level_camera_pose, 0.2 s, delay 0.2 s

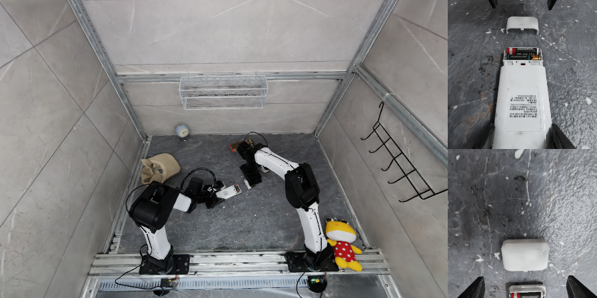R 128 855 481, -2 100 -1, 39 0 -92, 77. L -25 890 409, 74 58 34, 42 0 -91, 53. Camera 907, -1 78 63, 100 1 0
R532714370498600499539500408077 L494723352574558534542500409053

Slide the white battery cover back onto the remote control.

R532719370499600499540500408078 L494723352574558534542500409040
